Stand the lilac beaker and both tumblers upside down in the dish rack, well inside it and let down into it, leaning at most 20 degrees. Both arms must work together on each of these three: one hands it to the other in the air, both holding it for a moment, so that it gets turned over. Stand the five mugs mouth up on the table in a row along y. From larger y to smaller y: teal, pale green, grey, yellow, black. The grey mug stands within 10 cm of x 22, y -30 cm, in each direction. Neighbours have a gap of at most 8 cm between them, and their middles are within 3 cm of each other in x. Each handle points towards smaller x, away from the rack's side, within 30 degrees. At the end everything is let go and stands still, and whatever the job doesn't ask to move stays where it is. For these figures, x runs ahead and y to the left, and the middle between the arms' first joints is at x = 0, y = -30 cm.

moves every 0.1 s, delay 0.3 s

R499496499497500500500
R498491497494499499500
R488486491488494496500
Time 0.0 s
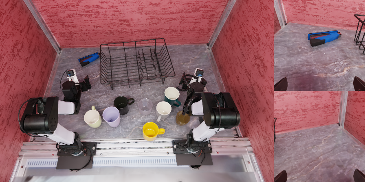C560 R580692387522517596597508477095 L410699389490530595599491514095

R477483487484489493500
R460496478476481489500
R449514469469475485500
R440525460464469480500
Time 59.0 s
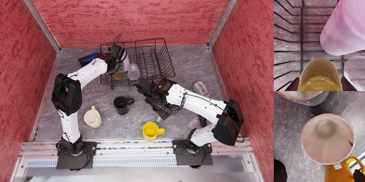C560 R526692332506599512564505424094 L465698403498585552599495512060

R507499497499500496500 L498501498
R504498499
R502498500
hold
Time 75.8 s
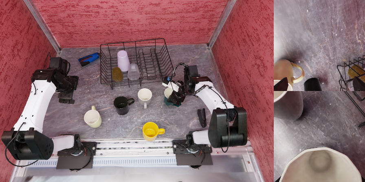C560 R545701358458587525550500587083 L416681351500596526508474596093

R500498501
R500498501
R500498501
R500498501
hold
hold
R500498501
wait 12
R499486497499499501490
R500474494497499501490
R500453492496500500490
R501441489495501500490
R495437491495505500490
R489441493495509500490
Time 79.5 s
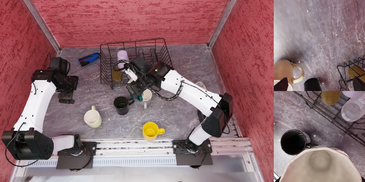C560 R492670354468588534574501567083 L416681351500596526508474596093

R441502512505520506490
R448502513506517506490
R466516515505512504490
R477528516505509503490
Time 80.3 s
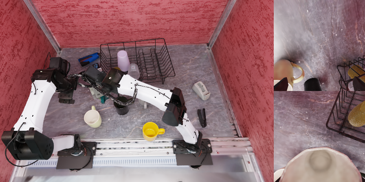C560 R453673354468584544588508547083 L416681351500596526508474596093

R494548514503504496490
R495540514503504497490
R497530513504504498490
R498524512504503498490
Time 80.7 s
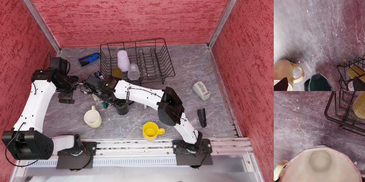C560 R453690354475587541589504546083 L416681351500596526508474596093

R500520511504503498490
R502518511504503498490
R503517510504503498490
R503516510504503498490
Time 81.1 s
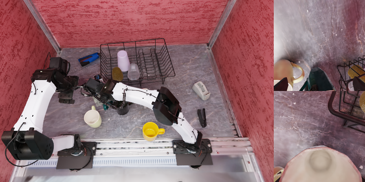C560 R452697355476588541589503546083 L416681351500596526508474596093

R502514510504503498490
R502512511504503498490
R502512510504503498490
R502512509503503498490
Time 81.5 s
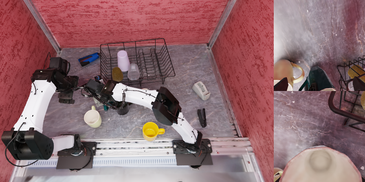C560 R452698355477588541589502546083 L416681351500596526508474596093

R502509506502502498490
R502504504
R501501502
hold
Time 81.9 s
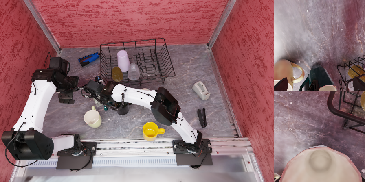C560 R452700356478588543589501545083 L416681351500596526508474596093

hold
hold
hold
R501501500500500500514
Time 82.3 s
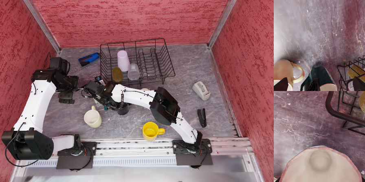C560 R452701357478587544590500544083 L416681351500596526508474596093

R501501500500500500513
R501501500500500500510
R503502498
R504503497
R504503497
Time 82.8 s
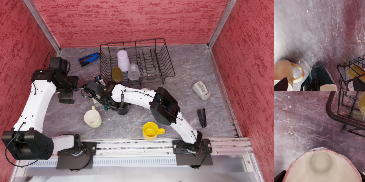C560 R451700357477586545590500544094 L416681351500596526508474596093

R505493496498500498500
R506481496498500497500
R507467495498497496500
R506455494498494496500
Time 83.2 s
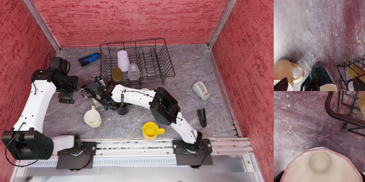C560 R452701357478587545590499544094 L416681351500596526508474596093

R513462490496481490500
R521473485494469483500
R531487480491455478500
R536489476489446478500
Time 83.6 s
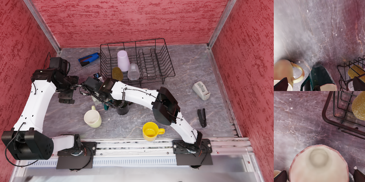C560 R452692357479587545589498546094 L416681351500596526508474596093

R538487474488440482500
R540485472488437485500
R538486472488437490500
R535488473488438494500
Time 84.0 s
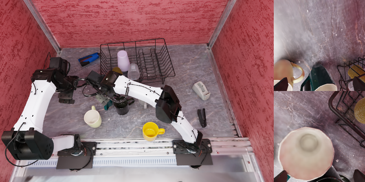C560 R460691355485594531565486575094 L416681351500596526508474596093

R531498476489445498500
R527505479490452501500
R520511481492466501500
R512512484493479502500
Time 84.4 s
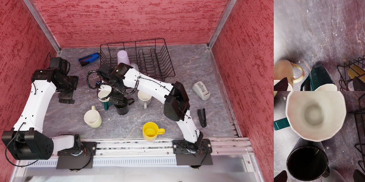C560 R472689351485598513516489598094 L416681351500596526508474596093

R503504487495487503500
R499496489496492504500
R497490492497494505500
R498490491497496505500
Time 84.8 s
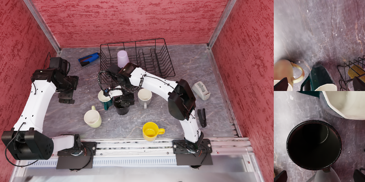C560 R480695348487599501487497599094 L416681351500596526508474596093

R499490491497496504500
R499490490497497504500
R499491492497497503500
R501495493498498501500
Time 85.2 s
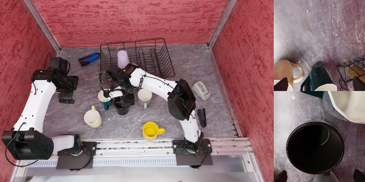C560 R480696348486599501484497599094 L416681351500596526508474596093

R502499495
R501501497
hold
hold
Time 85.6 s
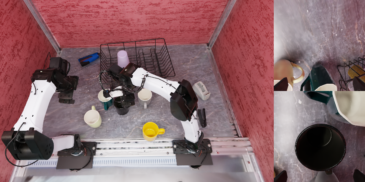C560 R480693346482598499482498598094 L416681351500596526508474596093

hold
hold
R499508503
R497515506501501501500
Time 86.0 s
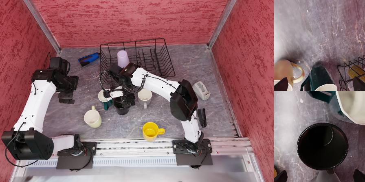C560 R480693346483599498481499598094 L416681351500596526508474596093

R492525505
R487531504
R481528503
R478527501500501500500
R477523498
R478519498
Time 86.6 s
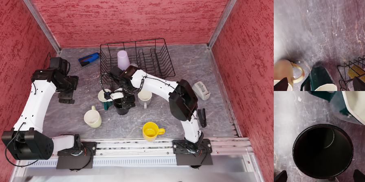C560 R480698346482598498481498598094 L416681351500596526508474596093

R483511502
R488507504
R492507504500502500490
R493508503500502499490
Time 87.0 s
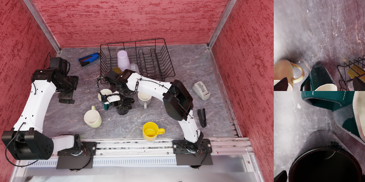C560 R475703345483598497480499598094 L416681351500596526508474596093

R493508503500501499494
R494509503
R496509502
R498506501
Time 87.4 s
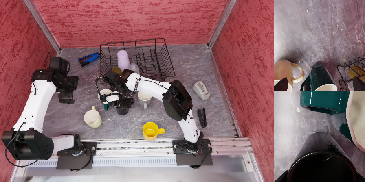C560 R474702345482598498481498598085 L416681351500596526508474596093

R498502501501501500481
R498499501501501501481
R498499501501500501486
R499499501501500501486
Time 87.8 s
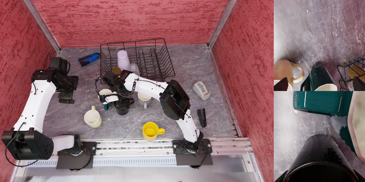C560 R473705345484599497482500598082 L416681351500596526508474596093

R500499501501500500486
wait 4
R502485499
R504472498
R510448497501502503490
R516427496502505505490
R533412502502516505490
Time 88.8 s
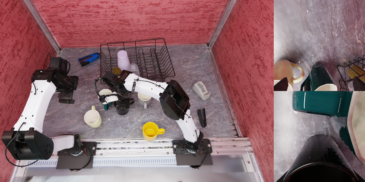C560 R473705345484599498482500598080 L416681351500596526508474596093

R547400507502526506490
R562404520502538507490
R572416528502547507490
R581445529500552505490
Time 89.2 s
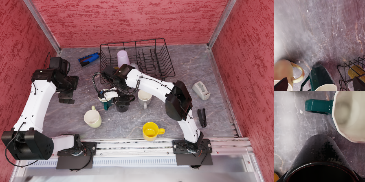C560 R475689345482598500488498599080 L416681351500596526508474596093

R582468527499555504490
R585484519498556503490
R587491513496557502490
R585494510498557503490
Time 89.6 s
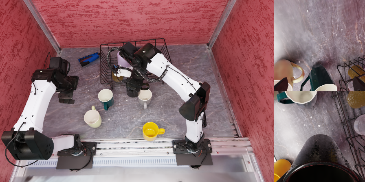C560 R495667357479597512534496594080 L416681351500596526508474596093

R583494509501557504490
R581508505504555505490
R578521504506553505490
R573538502506548504490
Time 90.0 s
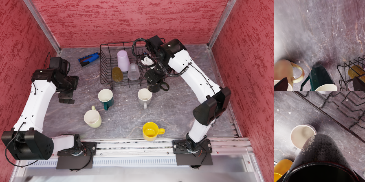C560 R523667363489598517580499560080 L416681351500596526508474596093

R567546503506543503490
R552550505507533502490
R539549507507525502490
R521540509507514501490
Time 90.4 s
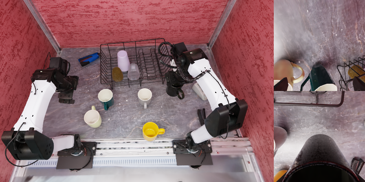C560 R550678362499598517600500510080 L416681351500596526508474596093

R509533511507507501490
R503524510507503501490
R503521507505502500490
R503515504503501500490
